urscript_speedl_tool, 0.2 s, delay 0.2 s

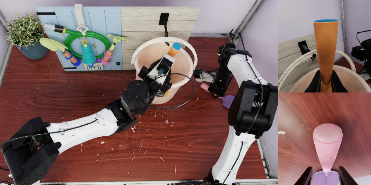R 394 827 420, 17 98 -8, 53 -2 85, 43. L 119 551 390, 51 -10 85, 85 19 -48, 18. Camera 861, 5 90 44, 100 -5 0

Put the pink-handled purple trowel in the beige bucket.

speedl(in_tool([-0.001, -0.001, -0.002, 0.01, 0.02, -0.03]), a=5) # right
rq_move(181) # right
speedl(in_tool([0.000, 0.000, 0.000, 0.00, 0.00, 0.00]), a=5) # left
rq_move(255) # left
